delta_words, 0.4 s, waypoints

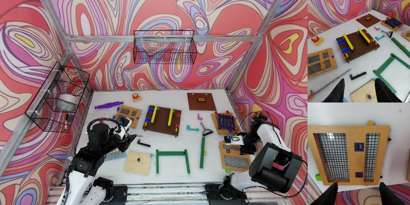R 490 820 333, 1 100 1, 17 -1 99, 65. L -115 641 333, 55 50 66, 77 -1 -64, 46. Camera 905, 0 77 63, 100 1 0

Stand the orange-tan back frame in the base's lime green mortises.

R left 2 down 67 near 4 tipnear 1 close 1 L right 0 close 1
